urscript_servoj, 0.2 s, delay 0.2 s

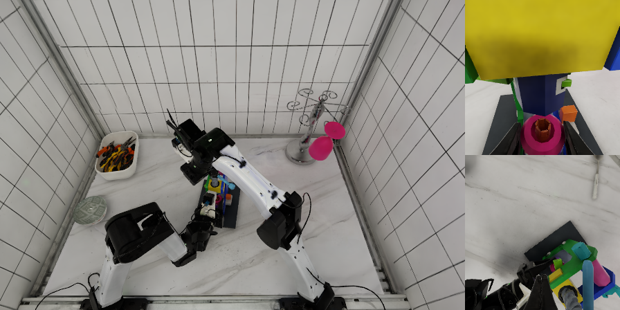R joints 45 129 144 -81 0 0, 353 60 235, 29 30 -91, 72 -70 0, 0. L joints -54 122 38 72 -38 -7, 346 1 75, 95 -27 -16, -27 -96 1, 41. Camera -126 -65 893, 65 0 -76, 0 -100 -1
servoj([0.7912, 2.2536, 2.5108, -1.4066, -0.0023, 0.0053]) # right
rq_move(255) # right
servoj([-0.9434, 2.1262, 0.6643, 1.2623, -0.6609, -0.1183]) # left
rq_move(142) # left

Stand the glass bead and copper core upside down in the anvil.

servoj([-0.9440, 2.1148, 0.6617, 1.2479, -0.6588, -0.1253]) # left
rq_move(81) # left
